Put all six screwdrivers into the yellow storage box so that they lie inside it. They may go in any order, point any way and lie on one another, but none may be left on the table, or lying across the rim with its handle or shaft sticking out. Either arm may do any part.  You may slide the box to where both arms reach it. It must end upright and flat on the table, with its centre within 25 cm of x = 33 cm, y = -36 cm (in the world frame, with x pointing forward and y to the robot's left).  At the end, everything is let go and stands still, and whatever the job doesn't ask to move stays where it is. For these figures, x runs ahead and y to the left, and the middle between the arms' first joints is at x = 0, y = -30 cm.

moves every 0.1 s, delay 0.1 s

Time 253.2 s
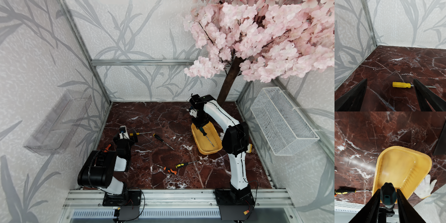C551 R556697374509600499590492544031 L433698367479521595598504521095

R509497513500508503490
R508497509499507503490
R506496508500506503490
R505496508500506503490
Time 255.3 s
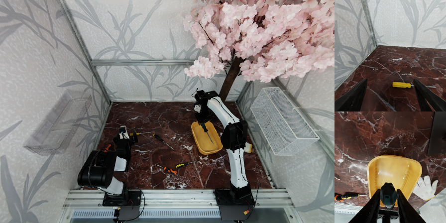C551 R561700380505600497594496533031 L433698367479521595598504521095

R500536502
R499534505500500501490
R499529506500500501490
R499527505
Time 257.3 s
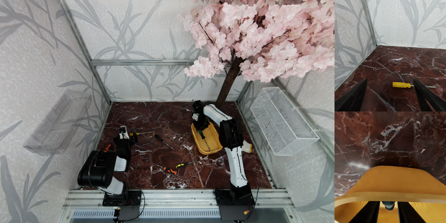C551 R561721380505600492595498532031 L433698367479521595598504521095

hold
hold
hold
R500501499499499500515
R500500499499499500515
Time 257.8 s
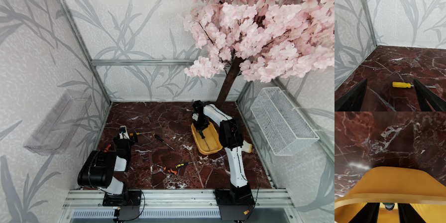C551 R561721380505600492595498532032 L433698367479521595598504521095

R500500499500500500514
hold
hold
hold
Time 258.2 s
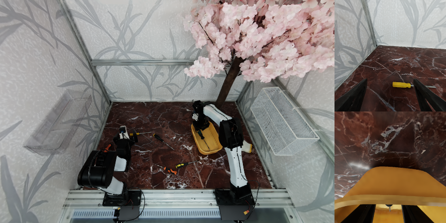C551 R561721380505600492595498532045 L433698367479521595598504521095

R500481500500498501500
R500463500501496501500
R497445500502493503500
R495435500504491504500
R487439494504490504500
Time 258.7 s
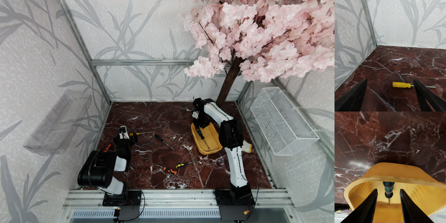C551 R560712381503600493593500536045 L433698367479521595598504521095

R480443489504490503500
R469456485504490503500
R457467482504489504500
R463475484504492503500
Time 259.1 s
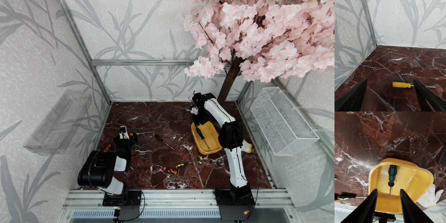C551 R554703379502600494590501544045 L433698367479521595598504521095

R463483487505493504500
R464487490506494504500
R459491490507493505500
R464490494507495505500
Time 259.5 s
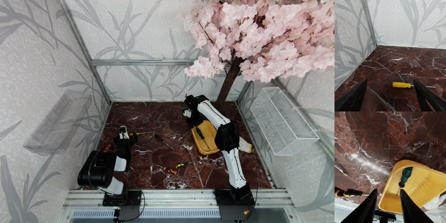C551 R543704374502600494586502552045 L433698367479521595598504521095

R461491494508495505500
R460491495509495506500
R456495494509494506500
R463493495508495505500
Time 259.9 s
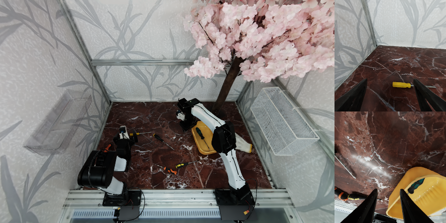C551 R532707371500600496581502558045 L433698367479521595598504521095

R460492496508495506500
R459496496508495505500
R454500494508494505500
R461500496506495504500
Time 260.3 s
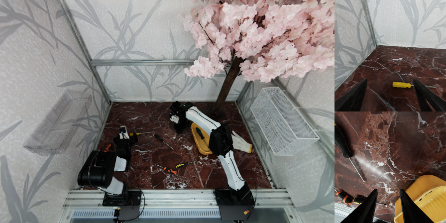C551 R521707368497600501577502564045 L433698367479521595598504521095

R460504496506495504500
R459507498506495504500
R456508497507495504500
R460505497506495504500
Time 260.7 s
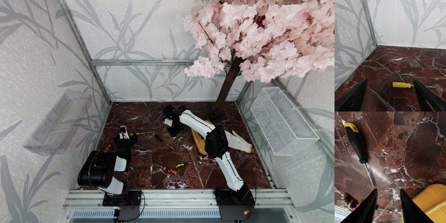C551 R511711365495600503573502569045 L433698367479521595598504521095

R463503497506496504500
R469501500506497503500
R472500502506498503500
R474500501506498503500
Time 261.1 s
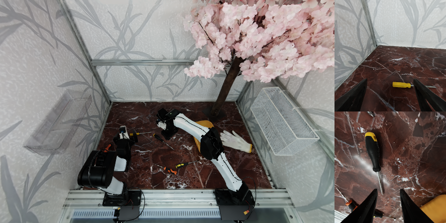C551 R502713363492600505569502572045 L433698367479521595598504521095

R477500500505498503500
R480499501505498502500
R481498503505499502500
R482498503505499502500
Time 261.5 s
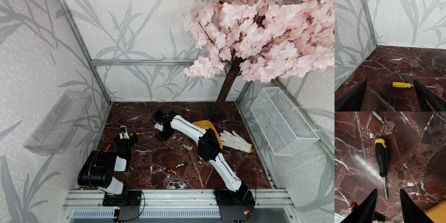C551 R497714362491599506567502574045 L433698367479521595598504521095

R484499501504499501500
R485499500504499501500
R487499500504499501500
R491498500504499501500
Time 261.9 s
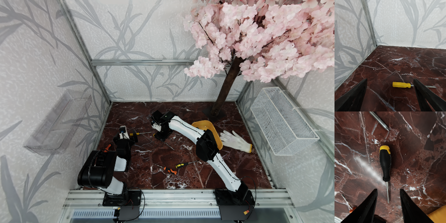C551 R494715362490599507566502575045 L433698367479521595598504521095

R492497501504500501500
R493497502503500501500
R494497501503500500500
R494497501503500500500
R493497502503500501500
R494498502
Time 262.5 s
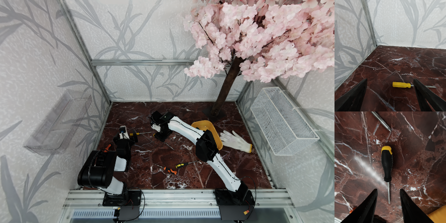C551 R493714361490599508565500576045 L433698367479521595598504521095

R497499502
R499500502
hold
hold
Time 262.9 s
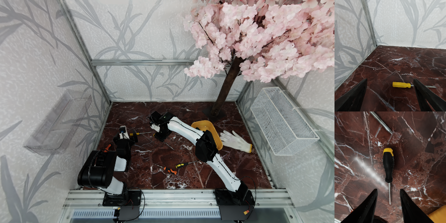C551 R493714362490599509566500575045 L433698367479521595598504521095

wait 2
R499509501501500500508
R498516501501499500508
R498522500
R499522499
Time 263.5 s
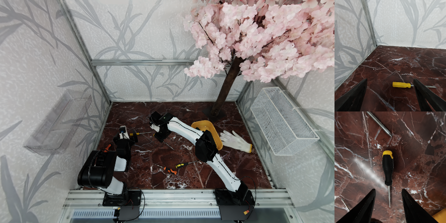C551 R492717362489599510566499575053 L433698367479521595598504521095

R498519499501498499500
R498517498
R499515497
R499515497
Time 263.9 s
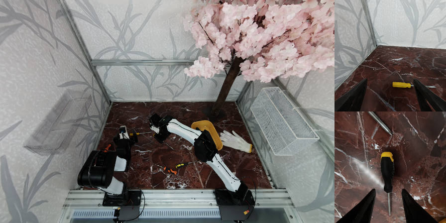C551 R491721363489599511566499576053 L433698367479521595598504521095

R500515497
R501516497499498499500
R502513496
R503510495
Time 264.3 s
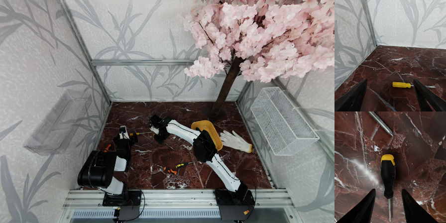C551 R491724363489599512565498576053 L433698367479521595598504521095

R502507496
R502506496
R502505496
R503505495499498498500
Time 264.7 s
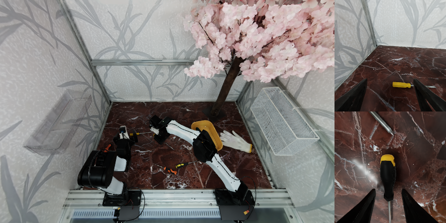C551 R490724363488599512565498576053 L433698367479521595598504521095

R503505496
R502504496
hold
hold
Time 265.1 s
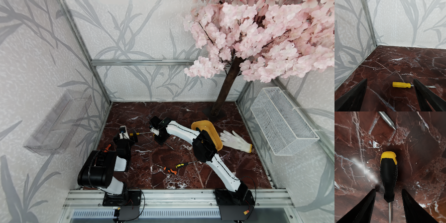C551 R491726362490599511564498577053 L433698367479521595598504521095

hold
hold
hold
R501499500500500500460
R501499500500500500460
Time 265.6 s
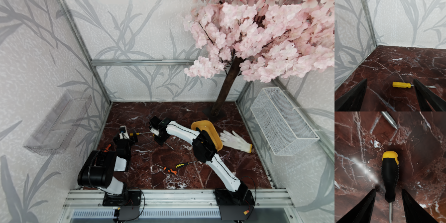C551 R491726362490599511564498577034 L433698367479521595598504521095

R500499501500500500466
R500499500500500501480
R499499500500500501481
R499499500499500501481
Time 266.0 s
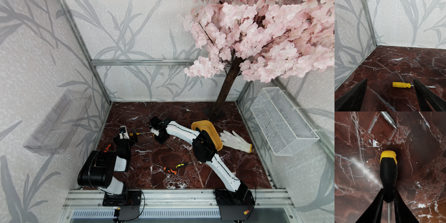C551 R491726362490599512564497577020 L433698367479521595598504521095

R508485501500501500490
R517472502500502500490
R533460505500505500490
R545448506500507499490
R552438513502509500490
R552434517504510502490
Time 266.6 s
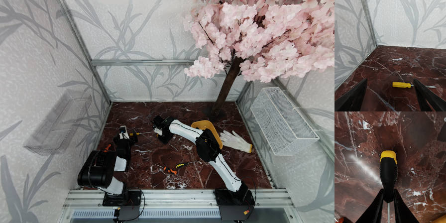C551 R502719362494599509567497574020 L433698367479521595598504521095

R552438513504509502490
R553444509503508500490
R554448507502508499490
R555450507502508498490
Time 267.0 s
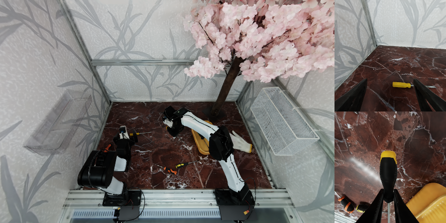C551 R517705366494599511574497567020 L433698367479521595598504521095

R555457506503508498490
R553463505503507498490
R551468504503506498490
R536474503503504499490
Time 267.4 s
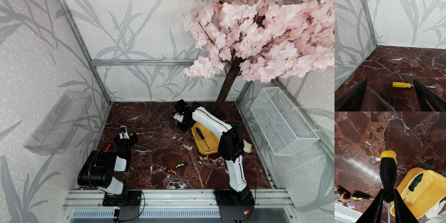C551 R533696368497599512579495561020 L433698367479521595598504521095

R536481504503504499490
R540486504503504499490
R546489505504505500490
R537487508505505501490
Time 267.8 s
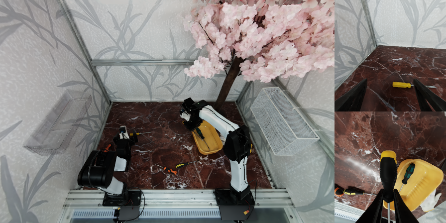C551 R545697368500600509582495558020 L433698367479521595598504521095

R535488511507505501490
R535491512507504501490
R539496510507504500490
R534493510506504500490
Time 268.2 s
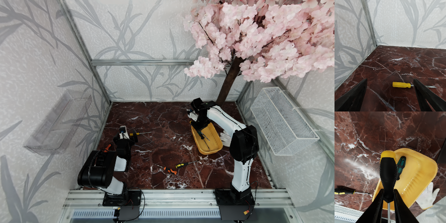C551 R556700369501600509584494553020 L433698367479521595598504521095

R530491512507504501490
R524489512508503501490
R522490509507503501490
R520489508507503500490
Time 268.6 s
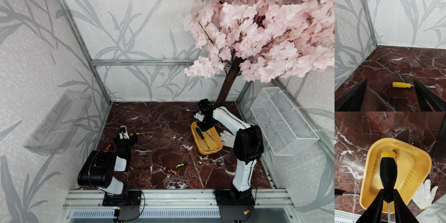C551 R564702370502599510586493550020 L433698367479521595598504521095

R518488509507502500490
R515487508507502500490
R514486507506502501490
R514486507506502501490
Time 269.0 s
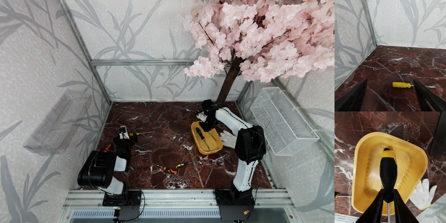C551 R568704371503599511587492549019 L433698367479521595598504521095

R514486506506502500490
R513486506506502500490
R510485505506502500490
R508484505506502501490
